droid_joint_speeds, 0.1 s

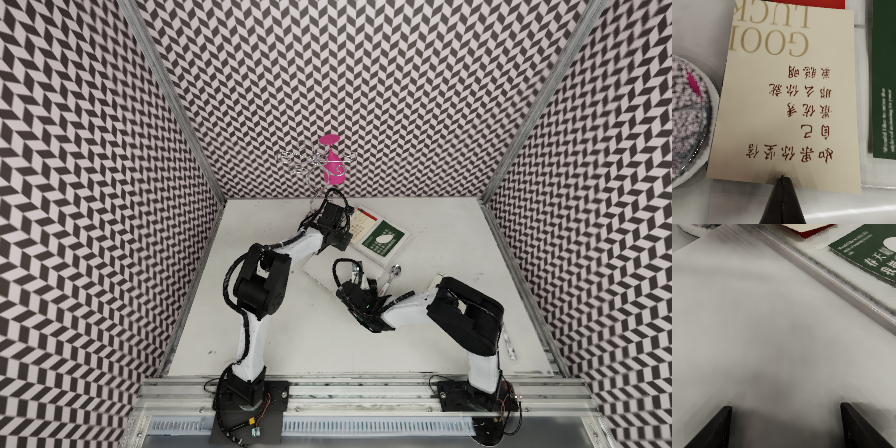R joints 57 113 53 11 41 31, 324 1 26, 82 7 -57, 13 -99 7, 65. L joints -27 122 90 -20 4 6, 485 49 66, 51 -34 -79, -55 -83 0, 0. Camera -108 61 881, 63 1 -78, 0 -100 -1

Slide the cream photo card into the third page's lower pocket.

[0.00, 0.00, 0.00, 0.00, 0.00, 0.00, 0.30, 0.00, -0.01, -0.01, 0.01, 0.00, 0.00, 1.00]
